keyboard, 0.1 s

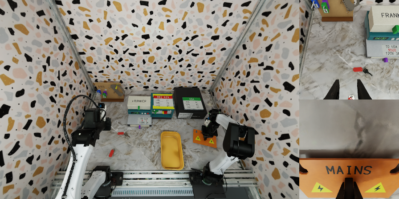R 431 882 366, -1 100 -10, 97 -1 -24, 12. L -247 656 367, -1 72 70, 100 0 1, 28. Camera 905, 1 78 63, 100 -2 0

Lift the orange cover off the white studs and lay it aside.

R> x12 L> x1
